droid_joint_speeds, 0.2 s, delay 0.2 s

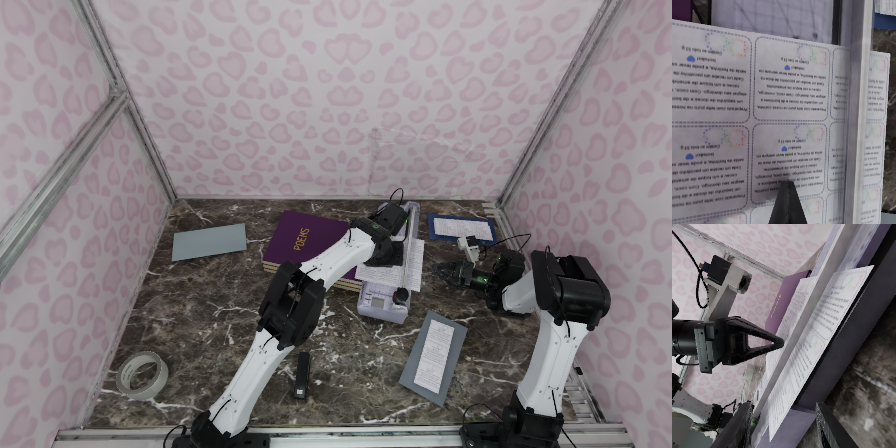R joints -13 124 45 59 -78 45, 404 -224 83, 40 91 -8, 36 -24 -90, 46. L joints -42 142 128 -48 3 -31, 437 -99 77, 30 -35 -88, -25 -93 28, 0. Camera -112 101 889, 65 -5 -76, -5 -100 3

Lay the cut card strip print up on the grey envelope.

[0.23, 0.19, 0.13, -0.02, 0.27, 0.28, 0.68, 0.00, 0.00, 0.00, 0.00, 0.00, 0.00, 1.00]
